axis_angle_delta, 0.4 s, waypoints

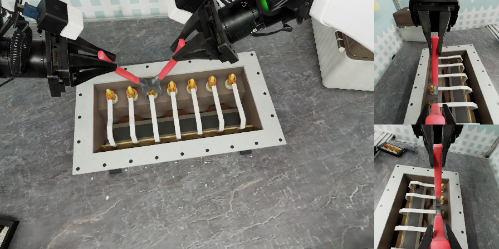R 399 8 234, -3 85 -52, 98 12 15, 15. L 385 131 234, 16 -92 -35, -98 -11 -15, 15. Camera 102 23 565, 42 -5 -91, -9 -100 1

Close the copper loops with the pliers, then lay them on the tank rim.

right position: -1.2 3.5 2.0; rotation: 0.04 -0.58 0.81 4.6; gripper: 0.0
left position: -0.4 -2.5 1.6; rotation: 0.18 -0.56 -0.81 4.6; gripper: 0.0
